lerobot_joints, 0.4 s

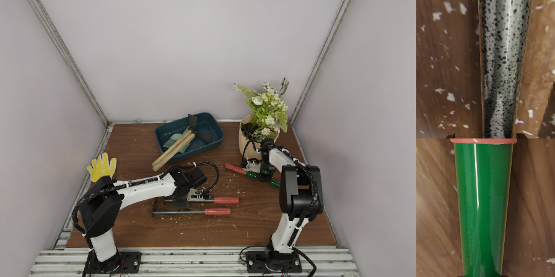R joints -1 105 68 -48 3 -67, 344 -324 27, 10 -5 -99, 90 -42 12, 22. L joints -53 106 72 -53 -16 36, 240 60 43, 24 13 -96, -97 0 -25, 39. Camera -127 -70 883, 65 1 -76, 0 -100 -1
{"right_j1.pos": -1.5, "right_j2.pos": 104.5, "right_j3.pos": 67.8, "right_j4.pos": -48.0, "right_j5.pos": 3.0, "right_j6.pos": -67.1, "right_grip.pos": 24, "left_j1.pos": -53.4, "left_j2.pos": 106.5, "left_j3.pos": 71.9, "left_j4.pos": -52.7, "left_j5.pos": -15.7, "left_j6.pos": 35.9, "left_grip.pos": 42}

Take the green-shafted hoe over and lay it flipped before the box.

{"right_j1.pos": -7.1, "right_j2.pos": 94.3, "right_j3.pos": 74.2, "right_j4.pos": -58.1, "right_j5.pos": -9.9, "right_j6.pos": -72.4, "right_grip.pos": 0, "left_j1.pos": -50.5, "left_j2.pos": 95.9, "left_j3.pos": 70.9, "left_j4.pos": -53.4, "left_j5.pos": -8.1, "left_j6.pos": 40.6, "left_grip.pos": 43}
